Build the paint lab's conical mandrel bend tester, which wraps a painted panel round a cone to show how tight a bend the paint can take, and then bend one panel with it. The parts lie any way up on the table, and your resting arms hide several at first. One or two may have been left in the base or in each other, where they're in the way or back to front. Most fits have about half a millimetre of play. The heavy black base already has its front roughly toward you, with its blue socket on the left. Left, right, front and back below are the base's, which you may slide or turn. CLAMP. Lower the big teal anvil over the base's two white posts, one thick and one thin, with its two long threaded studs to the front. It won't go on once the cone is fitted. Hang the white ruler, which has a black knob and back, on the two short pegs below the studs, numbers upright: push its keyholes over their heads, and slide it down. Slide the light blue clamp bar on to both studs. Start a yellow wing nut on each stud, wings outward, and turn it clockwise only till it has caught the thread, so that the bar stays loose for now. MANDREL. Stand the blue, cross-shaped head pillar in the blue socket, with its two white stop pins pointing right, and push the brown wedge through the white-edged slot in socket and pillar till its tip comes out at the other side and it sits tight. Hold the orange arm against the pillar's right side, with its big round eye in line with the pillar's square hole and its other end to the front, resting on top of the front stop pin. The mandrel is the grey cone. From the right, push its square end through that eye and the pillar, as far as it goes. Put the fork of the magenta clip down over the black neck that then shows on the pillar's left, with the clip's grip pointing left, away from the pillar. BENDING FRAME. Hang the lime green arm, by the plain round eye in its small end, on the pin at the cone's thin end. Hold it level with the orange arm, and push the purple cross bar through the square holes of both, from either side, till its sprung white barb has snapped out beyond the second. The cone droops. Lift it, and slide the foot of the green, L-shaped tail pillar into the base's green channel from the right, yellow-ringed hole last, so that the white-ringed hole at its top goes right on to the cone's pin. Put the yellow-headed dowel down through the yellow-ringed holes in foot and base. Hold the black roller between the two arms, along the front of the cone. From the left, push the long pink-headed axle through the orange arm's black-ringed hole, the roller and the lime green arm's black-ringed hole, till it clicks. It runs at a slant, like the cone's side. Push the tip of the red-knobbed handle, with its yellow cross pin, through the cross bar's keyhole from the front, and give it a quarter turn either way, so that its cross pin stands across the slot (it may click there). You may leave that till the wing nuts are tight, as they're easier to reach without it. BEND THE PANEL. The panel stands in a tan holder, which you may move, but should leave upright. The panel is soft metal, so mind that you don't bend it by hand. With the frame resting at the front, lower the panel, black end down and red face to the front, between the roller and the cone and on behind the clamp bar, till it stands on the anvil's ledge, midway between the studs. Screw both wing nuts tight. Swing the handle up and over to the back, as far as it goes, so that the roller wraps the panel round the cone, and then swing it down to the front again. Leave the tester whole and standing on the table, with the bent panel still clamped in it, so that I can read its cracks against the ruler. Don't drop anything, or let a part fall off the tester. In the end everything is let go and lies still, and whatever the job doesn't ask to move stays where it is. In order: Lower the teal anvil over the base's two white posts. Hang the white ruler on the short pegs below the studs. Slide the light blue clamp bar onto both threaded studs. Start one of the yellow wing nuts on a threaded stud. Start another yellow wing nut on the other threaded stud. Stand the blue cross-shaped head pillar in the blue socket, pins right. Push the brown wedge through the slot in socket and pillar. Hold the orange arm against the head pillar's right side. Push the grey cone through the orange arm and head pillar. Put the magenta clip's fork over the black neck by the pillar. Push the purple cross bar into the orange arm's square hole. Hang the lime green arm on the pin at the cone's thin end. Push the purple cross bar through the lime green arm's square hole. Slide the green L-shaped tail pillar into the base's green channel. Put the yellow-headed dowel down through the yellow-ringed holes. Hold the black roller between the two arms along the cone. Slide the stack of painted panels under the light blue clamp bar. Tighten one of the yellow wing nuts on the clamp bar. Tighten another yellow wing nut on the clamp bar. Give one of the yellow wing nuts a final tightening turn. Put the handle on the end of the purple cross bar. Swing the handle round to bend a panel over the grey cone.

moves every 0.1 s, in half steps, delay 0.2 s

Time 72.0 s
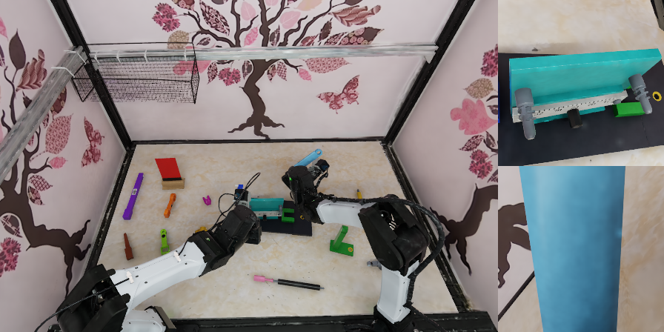C551 R539695405500540592559574468024 L501688355537561570593470478022

R492354471559514561490 L486496484486518489500
R499364467556516562490 L487496487486518489500
R503374460552516560490 L486498489486518489500
R503386448549520558490 L487500487487518487500
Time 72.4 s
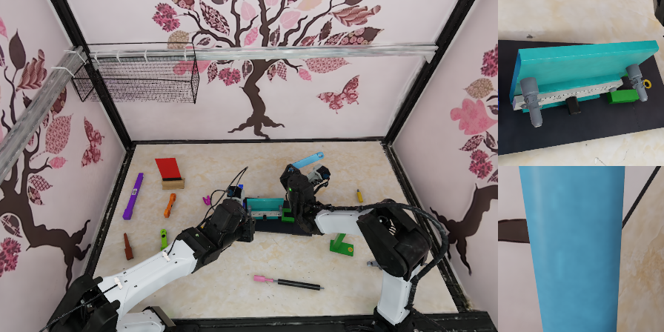C551 R536687401498524597541589479024 L498686354544564563590463475022

R502394436547522554490 L488498486488518486500
R486412431538522545490 L489496487488518486500
R475430429530520535490 L489496487489518487500
R476444436523520528490 L494498487491516488500
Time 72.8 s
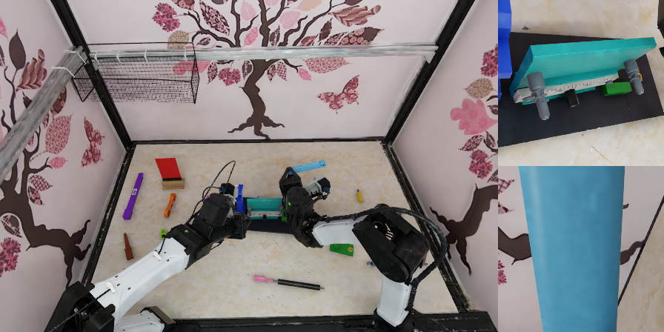C551 R533682393502510599524596490024 L495685354551564557586455474022

R471464440517516522490 L494494487493516489500
R466478444514514520490 L493494489493514489500
R454490444510512518490 L490494489493512489500
R452496445509510520490 L489492491496512488500
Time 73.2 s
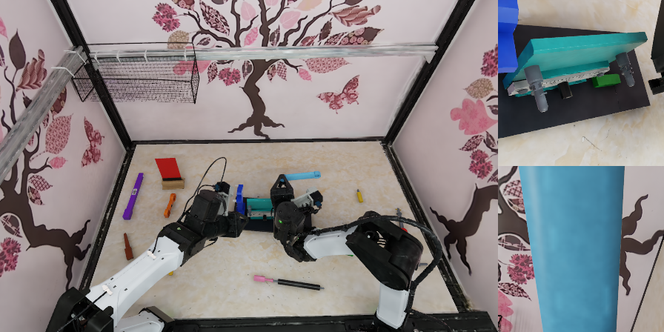C551 R525679383505503600516599496024 L493684353557564552581449472022

R452494445508508521490 L490490489496512488500
R454496444509508524490 L490490489497512486500
R472488462507508523490 L495496490496512491500
R469494462507504523490 L492496490498510492500
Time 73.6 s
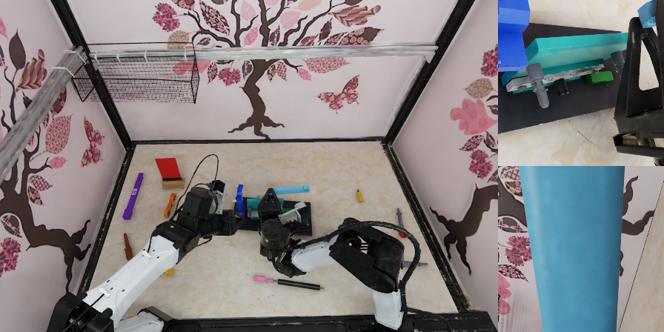C551 R516684373506503600515599496024 L491683353562562549578444472022

R464498459507502523490 L491496492498508492500
R452510452506498525490 L484494495498506492500
R457506460505496522490 L489496495500506493500
R458508465504496524490 L489498495499506495500
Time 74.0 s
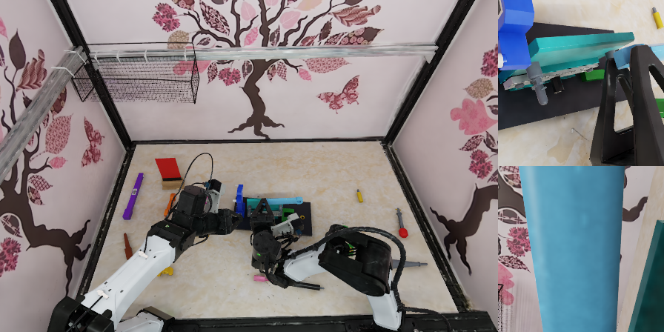C551 R510688366505503600511599496024 L489682353565560547575440472022

R459512471505496526490 L490498494500506493500
R457518471505496526490 L487496494500504493500
R463514473504496524490 L490496494500504493500
R474510484504498524490 L493496493499506495500
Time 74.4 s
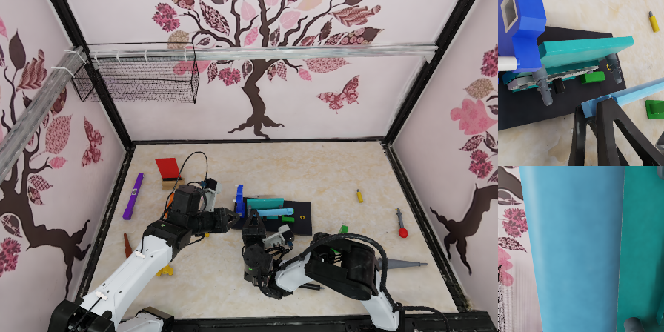C551 R503694360501504600507600496024 L487681354566559547574438473022

R483504497504502524490 L493498493499506495500
R486508503504502521490 L493498493499506495500
R489508503503502518490 L494496494501506494500
R492496502504502516490 L497496493500506496500
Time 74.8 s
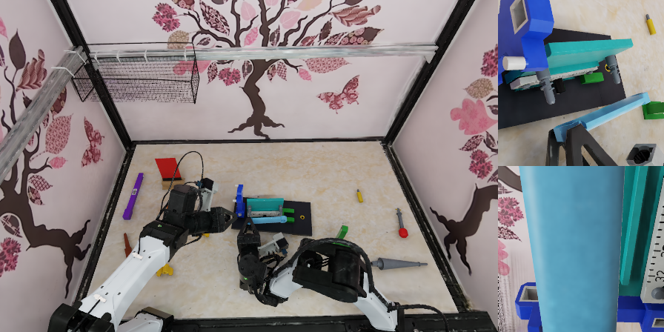C551 R499700357498504600503600496024 L485680354567557546572436474022

R496488507503502514490 L497498493500508496500
R497484512503502514490 L497498493500508496500
R498486515503502511490 L497496493500506496500
R498488518504502509490 L498496492500506496500
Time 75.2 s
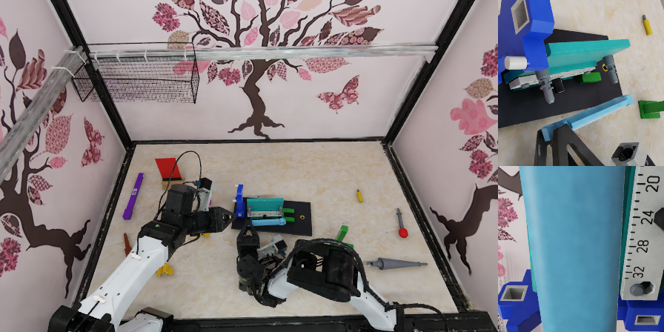C551 R498703357498504600501600496024 L484680353569556546571435473022

R501492522503502507490 L498496492501506494500
R500490519503502507490 L497496493500506496500
R496486514503500507490 L499498495502506497500
R493482507504500509490 L500500496501506498500
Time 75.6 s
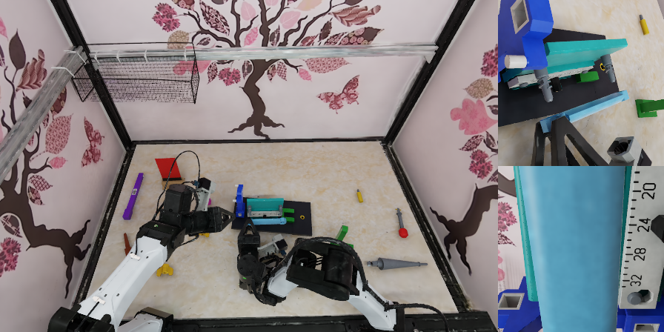C551 R499704359500505600500600495024 L484679353570556545570434473022

R493482507504500509490 L500500496501506498500
R493482507504500509490 L500500496
R494482506502500508490 L500500496
R494486506503500507490
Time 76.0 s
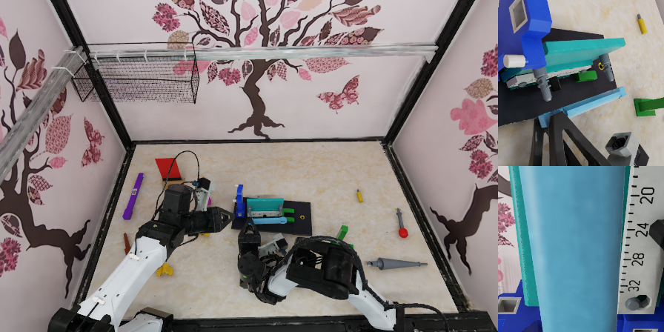C551 R499704359500505600500600495024 L484679353570555545570434472022

R498490503
R499490502
R500496500
hold
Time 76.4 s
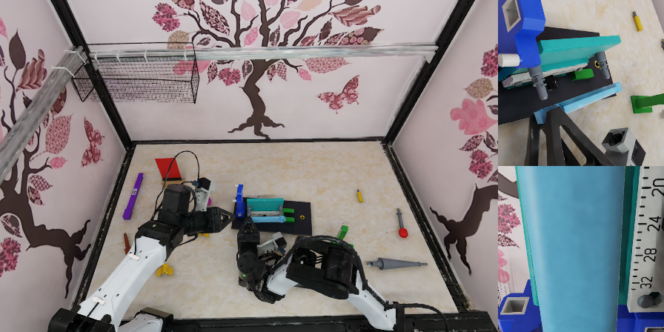C551 R498703360499503600497600497024 L484679353571554544569434470022

hold
hold
hold
hold
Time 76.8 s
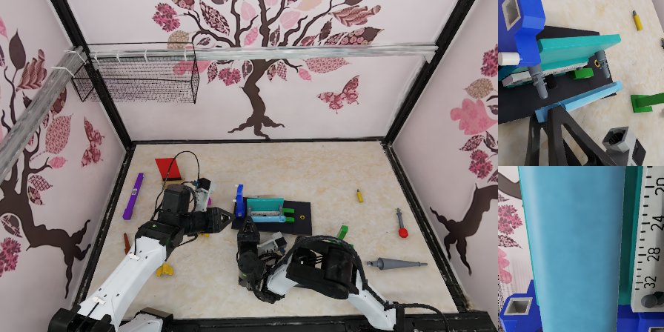C551 R498702360499503600496600497024 L484679352572555544569434471022

R500500507499500502490
R500500512
R500500512498500503490
R499500509
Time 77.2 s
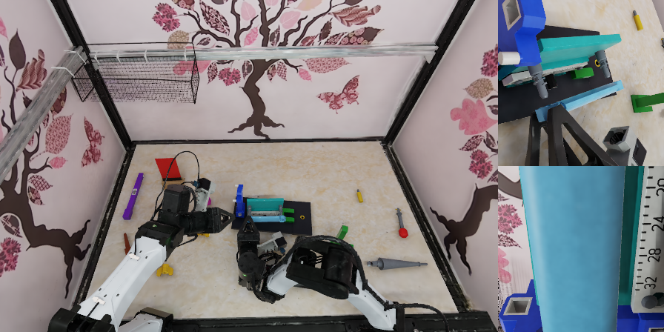C551 R498702360499503600497600497024 L484679352572555544569434471022

hold
hold
hold
hold
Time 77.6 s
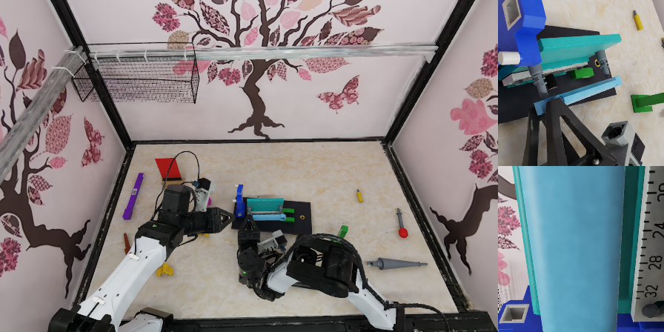C551 R499702362500504600497600496024 L484679352572555544569434471022

R498496499
R498494499
R500494500
R500492500
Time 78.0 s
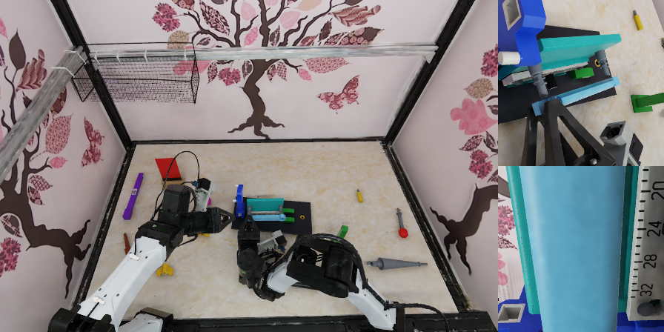C551 R499703362499504600497600496024 L484679352572555544569434471022

R500492500
R500492500
R500492500
R500492500
R500494500
hold
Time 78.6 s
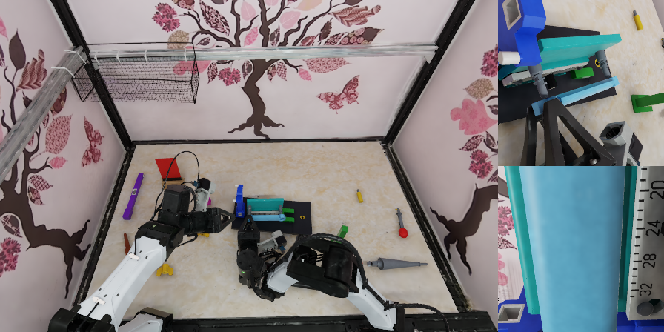C551 R499703362499504600496600496024 L484679352572555544569434471022

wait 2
R500500507
R500500512
R500500516
R500502519
